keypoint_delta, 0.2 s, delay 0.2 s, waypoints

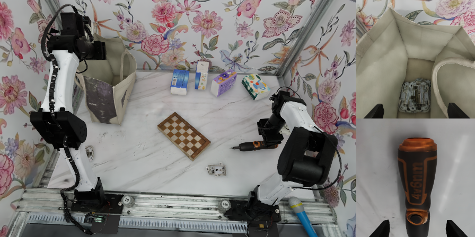R 376 780 411, 1 100 -1, 10 -1 -99, 61. L -333 537 682, -3 67 74, 100 1 4, 68. Camera 859, 0 83 55, 100 0 0

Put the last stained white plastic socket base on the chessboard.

R500500500498501503501501495 L497501483505502500496502500
